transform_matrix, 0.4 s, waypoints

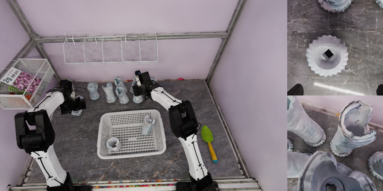R 571 -30 124, 67 33 -67, 40 -91 -5, 56. L 443 355 89, 30 6 -95, 27 -96 3, 88. Camera -116 -50 876, 64 -1 -77, -3 -100 -1
right matrix: 0.626 0.405 0.667 0.571 0.234 -0.913 0.334 -0.030 0.744 -0.053 -0.666 0.124; gripper: 0.056
left matrix: 0.914 0.271 0.300 0.443 0.267 -0.962 0.057 0.355 0.305 0.028 -0.952 0.089; gripper: 0.088

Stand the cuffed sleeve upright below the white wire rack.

right matrix: 0.625 0.405 0.668 0.572 0.234 -0.913 0.334 -0.030 0.745 -0.053 -0.665 0.124; gripper: 0.015
left matrix: 0.914 0.317 0.253 0.441 0.309 -0.948 0.073 0.370 0.263 0.012 -0.965 0.080; gripper: 0.089
